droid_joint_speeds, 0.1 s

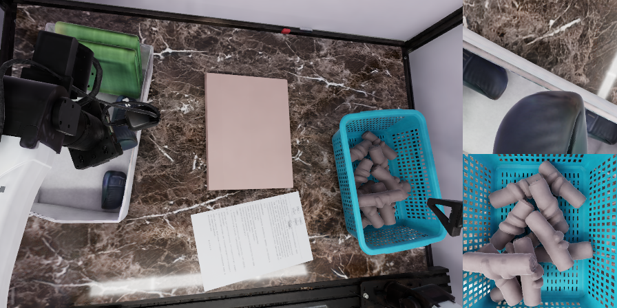R joints 9 69 77 -73 0 0, 261 -370 241, 41 5 -91, 11 -99 0, 96. L joints -9 113 109 -81 9 61, 386 315 159, 4 -17 -98, -94 -35 3, 43. Camera 289 202 702, 13 -22 -97, -2 -98 22

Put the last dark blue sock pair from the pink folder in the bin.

[0.00, 0.00, 0.00, 0.00, 0.00, 0.00, 0.00, 0.11, 0.00, 0.03, -0.05, 0.00, 0.06, 1.00]
